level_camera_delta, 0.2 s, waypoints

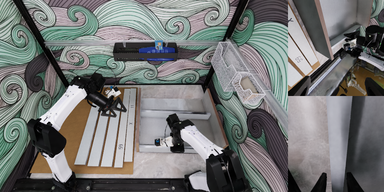R 164 827 314, 0 100 1, 3 -1 100, 33. L -132 630 422, 72 66 -19, 64 -75 -18, 92. Camera 895, -1 76 65, 100 1 0

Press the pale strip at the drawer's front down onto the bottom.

R499470499500499500501 L500500500500500500501
